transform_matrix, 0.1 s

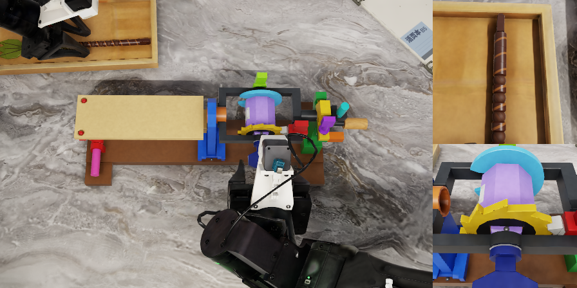R 244 -87 104, 89 2 -45, 2 -100 -2, 55. L 488 198 30, 4 -70 -72, -100 -7 1, 32. Camera -4 -6 834, 36 -2 -93, 1 -100 3
right matrix: 0.455 0.017 0.890 0.244 -0.009 -1.000 0.024 -0.087 0.891 -0.018 -0.455 0.104; gripper: 0.055
left matrix: 0.055 -0.998 0.040 0.488 -0.716 -0.068 -0.695 0.198 0.696 0.009 -0.718 0.030; gripper: 0.032

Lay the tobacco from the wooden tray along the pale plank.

right matrix: 0.433 0.021 0.901 0.252 -0.023 -0.999 0.034 -0.084 0.901 -0.036 -0.433 0.108; gripper: 0.054
left matrix: 0.042 -0.998 0.056 0.493 -0.718 -0.069 -0.693 0.189 0.695 -0.011 -0.719 0.027; gripper: 0.034
